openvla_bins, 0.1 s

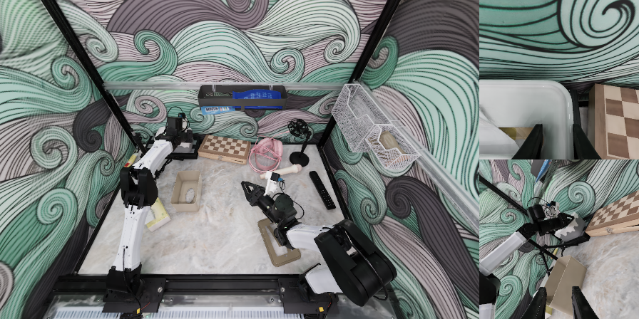R 25 98 707, -66 -59 46, 45 18 87, 27. L -290 -139 992, 3 -25 97, 100 5 -2, 30. Camera 799, 0 -65 -76

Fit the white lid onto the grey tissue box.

128 128 128 128 128 128 77 128 127 127 128 128 128 0
